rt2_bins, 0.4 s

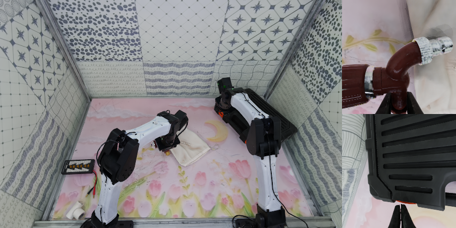R 572 -247 94, 47 -17 -87, -83 -42 -36, 0. L 338 74 69, 13 11 -99, 38 -92 -5, 20. Camera -126 59 883, 64 -1 -77, -2 -100 0

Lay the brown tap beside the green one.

0 128 128 129 128 127 128 255 113 162 127 123 140 153 255
